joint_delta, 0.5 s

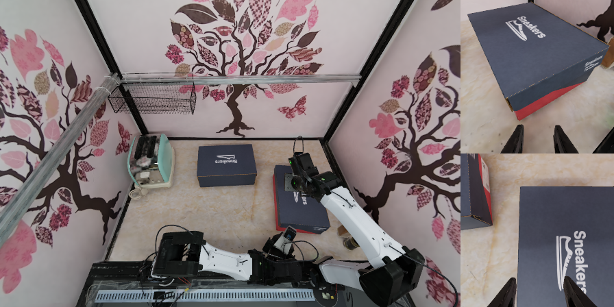R joints 24 76 72 -55 14 21, 313 -212 215, 56 -2 -83, -3 -100 0, 47. L joints -91 112 69 1 -49 -33, 117 -173 118, 75 -50 -43, -56 -83 -1, 28. Camera -102 31 887, 64 2 -77, 4 -100 0

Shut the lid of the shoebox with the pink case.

done
